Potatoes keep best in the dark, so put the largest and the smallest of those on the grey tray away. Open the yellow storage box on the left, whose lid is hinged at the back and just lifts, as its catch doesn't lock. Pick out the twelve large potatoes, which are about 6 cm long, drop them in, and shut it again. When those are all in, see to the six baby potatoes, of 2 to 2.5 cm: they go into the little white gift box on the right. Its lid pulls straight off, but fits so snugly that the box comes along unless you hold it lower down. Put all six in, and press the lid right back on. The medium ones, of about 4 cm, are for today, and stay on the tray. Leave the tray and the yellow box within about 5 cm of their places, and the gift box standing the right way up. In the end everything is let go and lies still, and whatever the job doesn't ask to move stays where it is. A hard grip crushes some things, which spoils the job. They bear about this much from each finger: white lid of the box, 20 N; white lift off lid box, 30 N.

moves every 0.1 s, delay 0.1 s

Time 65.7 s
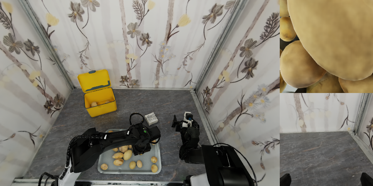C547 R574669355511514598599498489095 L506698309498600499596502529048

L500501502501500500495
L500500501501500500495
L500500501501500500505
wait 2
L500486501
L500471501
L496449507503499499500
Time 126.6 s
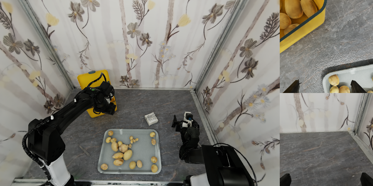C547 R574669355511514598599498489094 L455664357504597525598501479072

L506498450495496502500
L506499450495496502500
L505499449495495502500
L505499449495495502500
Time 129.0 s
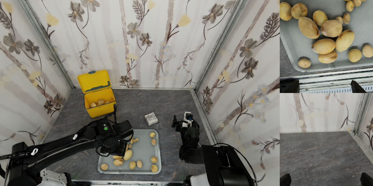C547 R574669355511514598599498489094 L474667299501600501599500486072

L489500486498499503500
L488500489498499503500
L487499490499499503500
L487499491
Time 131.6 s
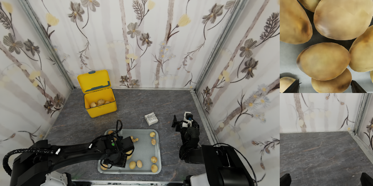C547 R574669355511514598599498489094 L472694293498600500599502486072

L505513503
L504513503
L503513503
L503514502
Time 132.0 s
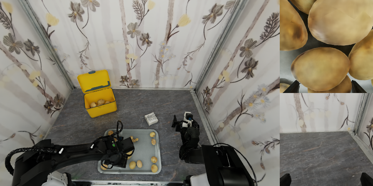C547 R574669355511514598599498489094 L473696294499600500599501486072

L502511502
L503509502
L503506502500500501495
L502506502499500501495
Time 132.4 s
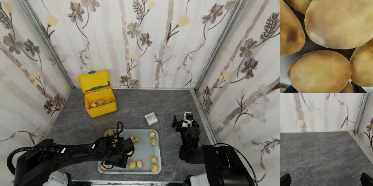C547 R574669355511514598599498489094 L473698294499600500599501486071

L502506502499500501490
L502505502499500501490
L503504502500500500490
L503501502500500499490
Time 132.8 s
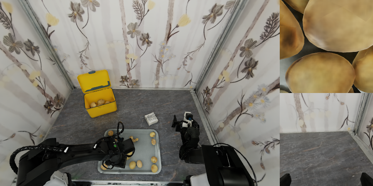C547 R574669355511514598599498489094 L473699294498600500599502486056

L503499502500500499490
L502499501500500499490
L502499501500500499495
L503499501500500499495
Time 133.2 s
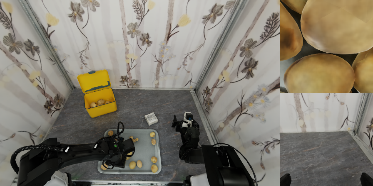C547 R574669355511514598599498489094 L473699294498600500599502486054

L502499501500500499495
L502499501500500499505
L502499500
L502499500
L502499500
hold
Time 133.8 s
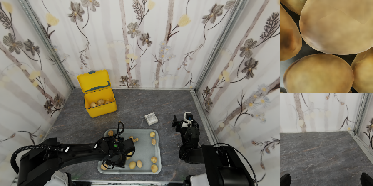C547 R574669355511514598599498489094 L474699294498600500599502486054

hold
hold
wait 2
L499486500
L499472500
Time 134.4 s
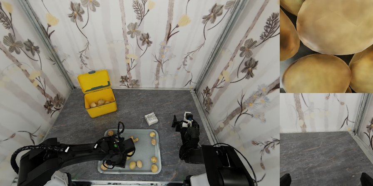C547 R574669355511514598599498489094 L474699294499600500599501486054

L496451505502500501500
L490436509504500501500
L480440517505500502500
L470453523504500504500
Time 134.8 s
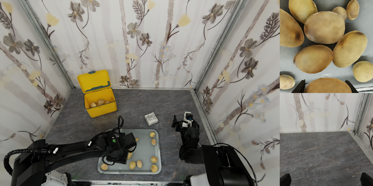C547 R574669355511514598599498489094 L477685297503600502599497486054

L462472527503501506500
L463482529503502506500
L466484531504503505500
L471483534505504503500
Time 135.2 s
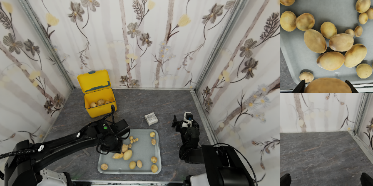C547 R574669355511514598599498489094 L469676307501600505599500490054

L473482536505505502500
L473484536505505502500
L474486535505505503500
L474489534504505503500
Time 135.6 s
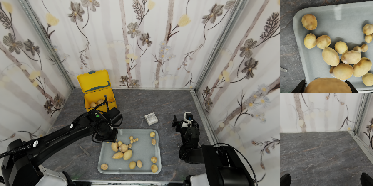C547 R574669355511514598599498489094 L461670321502599510599499490054

L475490535504504503500
L474490535504504503500
L475489536504504503500
L476489536504504503500
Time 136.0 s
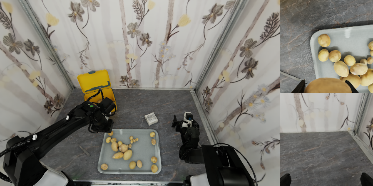C547 R574669355511514598599498489094 L454667331502599513599500489054

L476489536504504503500
L476490535504504503500
L475490535503504503500
L475490535503503503500
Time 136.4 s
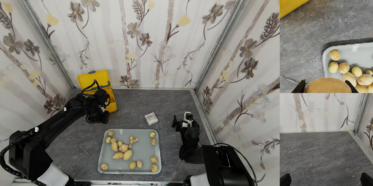C547 R574669355511514598599498489094 L448663343501599517599501489054

L476490536503503502500
L476490535503503502500
L477491535503503502500
L477493535503503501500
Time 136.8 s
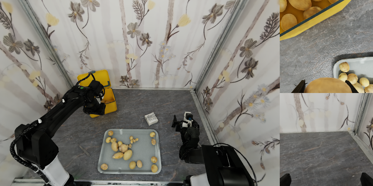C547 R574669355511514598599498489094 L440660356500598520599502489054

L478495534503503501500
L478496535503503501500
L479498535503503500500
L479499536503503500500
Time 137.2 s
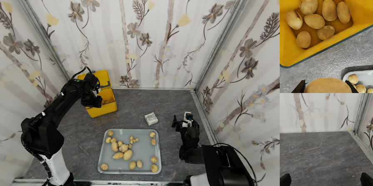C547 R574669355511514598599498489094 L432657370499597525599504489054

L478501536502503500500
L479502536502503500500
L480508535503503500500
L481514531502503500500
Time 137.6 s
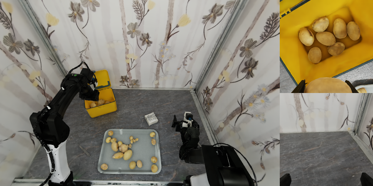C547 R574669355511514598599498489094 L426657381499596528599504488054

L487513520
L492517517502502500500
L495518514503502499500
L496520515504502499500
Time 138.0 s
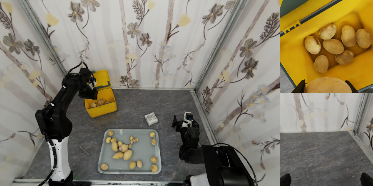C547 R574669355511514598599498489094 L421662387499596528599504488054

L495519513504501499500
L496517511504501499500
L498515509504501499500
L499512508504501500500
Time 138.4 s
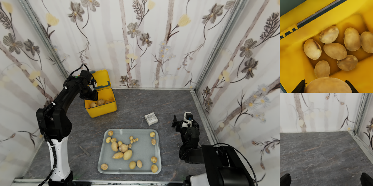C547 R574669355511514598599498489094 L420668389500596529599504487054

L499509507504501500500
L499506507505501500500
L499505506505501500500
L498504505505501500500
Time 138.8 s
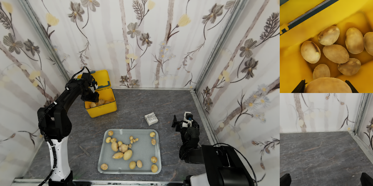C547 R574669355511514598599498489094 L420673389500596528599504487054

L498499506505500500500
L499494506505500500514
L498491505505500500512
L499491504505500499507
